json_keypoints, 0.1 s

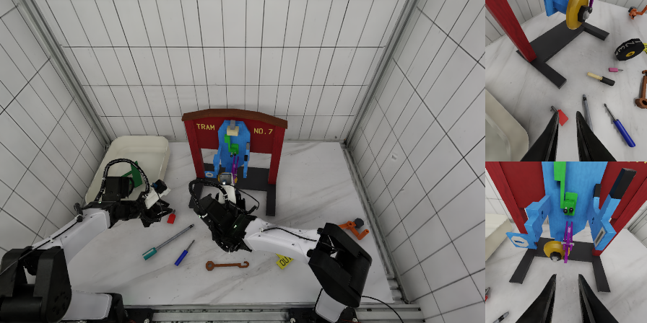R 339 -29 181, 93 -8 -36, -5 -99 9, 29. L 322 195 107, 41 -64 -65, -83 -56 2, 24. Camera -120 -62 880, 64 0 -76, 0 -100 0
{"right": {"points": [227.2, -19.4, 224.1, 339.8, -4.1, 178.4, 337.4, -53.3, 182.7]}, "left": {"points": [272.7, 272.1, 184.9, 304.0, 182.8, 107.9, 340.6, 207.4, 106.9]}}

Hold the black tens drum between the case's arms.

{"right": {"points": [219.1, -22.7, 229.5, 327.7, -5.2, 175.3, 329.1, -54.1, 185.3]}, "left": {"points": [240.7, 301.4, 184.4, 271.8, 215.4, 103.5, 308.7, 239.9, 103.9]}}
